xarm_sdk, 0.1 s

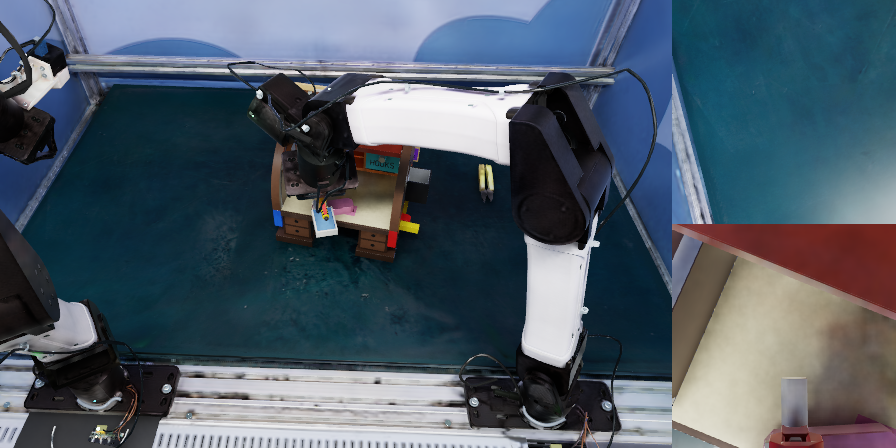R 281 15 141, 49 7 -87, 18 -98 3, 20. L 230 395 251, 52 8 -85, -28 -93 -25, 29. Camera -296 -34 686, 67 3 -74, 4 -100 0
right.set_servo_cartesian([281.1, 15.1, 140.7, 178.1, -29.9, 11.6])
right.set_gripper_position(174)
left.set_servo_cartesian([230.1, 394.9, 251.3, -163.6, -27.2, -24.2])
left.set_gripper_position(257)

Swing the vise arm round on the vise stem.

right.set_servo_cartesian([284.1, 10.8, 137.9, 177.8, -29.5, 4.4])
right.set_gripper_position(0)
left.set_servo_cartesian([230.0, 395.0, 251.4, -163.6, -27.2, -24.2])
left.set_gripper_position(259)
